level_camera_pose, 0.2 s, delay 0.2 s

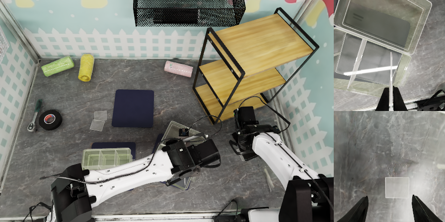R 343 802 287, 36 91 19, 36 6 -93, 63. L 94 751 192, 16 96 22, 99 -15 -5, 6. Camera 863, 4 88 47, 100 -4 0
R586701322536591519536506407063 L523688298516596522599485495006

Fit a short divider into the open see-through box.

R587702319539591515537500407064 L520690298510597523599491497000
